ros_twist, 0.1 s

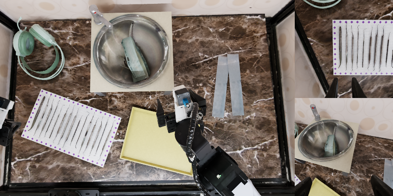R 363 -70 269, 82 24 -52, 28 -96 0, 94. L 292 482 151, 30 -12 -95, -34 -94 1, 20. Camera 282 2 885, 13 1 -99, -1 -100 -2

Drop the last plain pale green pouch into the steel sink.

right_twist: {linear: {x: -0.003, y: -0.001, z: -0.004}, angular: {x: 0.01, y: -0.03, z: 0.00}}
right_gripper: {position: 0.094}
left_twist: {linear: {x: 0.000, y: 0.000, z: 0.000}, angular: {x: 0.00, y: 0.00, z: 0.00}}
left_gripper: {position: 0.021}
